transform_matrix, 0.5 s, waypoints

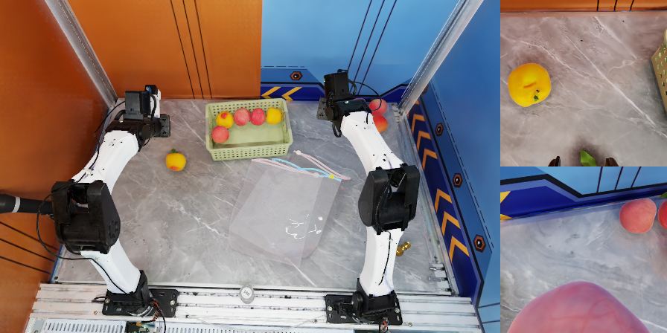R 566 -250 182, 67 -18 -72, -20 -98 6, 55. L 503 298 173, 69 -1 -72, -1 -100 0, 27. Camera -99 -11 933, 51 3 -86, 3 -100 -1
right matrix: 0.711 -0.202 0.674 0.566 -0.102 -0.977 -0.185 -0.250 0.696 0.062 -0.716 0.182; gripper: 0.055
left matrix: 0.723 -0.011 0.691 0.503 -0.006 -1.000 -0.010 0.298 0.691 0.003 -0.723 0.173; gripper: 0.027

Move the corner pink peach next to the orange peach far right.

right matrix: 0.679 -0.284 0.677 0.556 -0.193 -0.959 -0.209 -0.440 0.708 0.012 -0.706 0.149; gripper: 0.051
left gripper: 0.026
